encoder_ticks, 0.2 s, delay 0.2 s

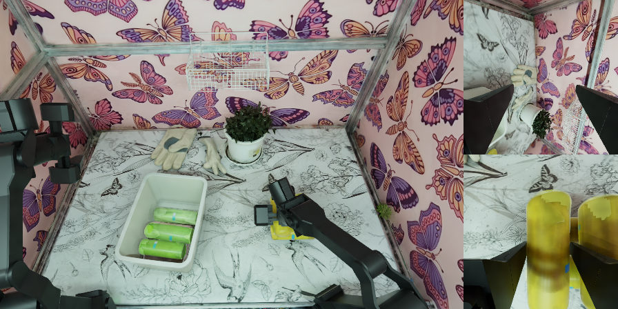R joints 26 74 44 -32 12 23, 284 -207 80, 50 1 -87, 0 -100 -1, 56. L joints 10 80 106 -64 9 -82, 357 340 374, 78 -2 -62, 62 -3 78, 86. Camera -121 -52 883, 63 0 -77, -2 -100 -1
2340,2893,2547,1680,2185,2305,56,2162,2963,3251,1318,2149,1115,86

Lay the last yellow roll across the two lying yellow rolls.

2340,2878,2583,1631,2187,2306,56,2162,2963,3251,1318,2149,1115,86
